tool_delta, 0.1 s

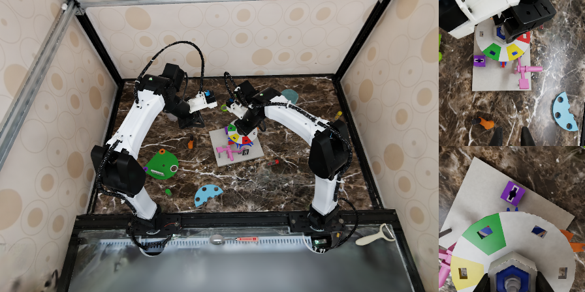R 81 792 501, -19 96 19, 72 0 70, 42. L -79 683 458, 55 84 5, 22 -8 -97, 17. Camera 923, -2 88 47, 100 2 0

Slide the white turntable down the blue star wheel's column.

R496500517500497500458 L500500500500500500501
